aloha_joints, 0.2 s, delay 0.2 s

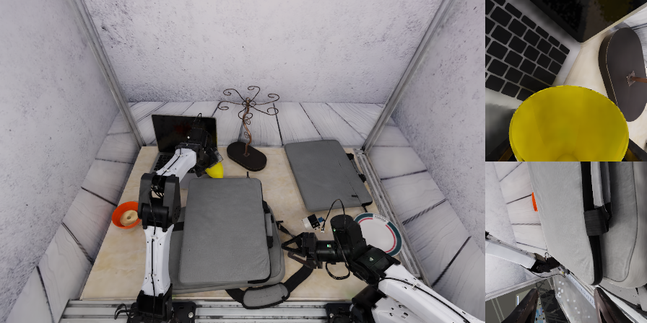R joints 32 45 22 -15 -41 66, 151 -84 154, 18 87 -45, -11 -44 -89, 53. L joints -9 131 109 -37 10 -42, 556 195 84, 48 -24 -84, 40 -80 45, 79. Camera -128 63 876, 66 0 -75, 0 -100 1
[-0.153, 2.286, 1.904, -0.646, 0.172, -0.736, 0.87, 0.552, 0.777, 0.392, -0.259, -0.710, 1.144, 0.58]

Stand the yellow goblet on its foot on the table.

[-0.247, 2.069, 1.553, -0.243, -0.146, -0.601, 0.75, 0.552, 0.777, 0.392, -0.259, -0.710, 1.144, 0.58]
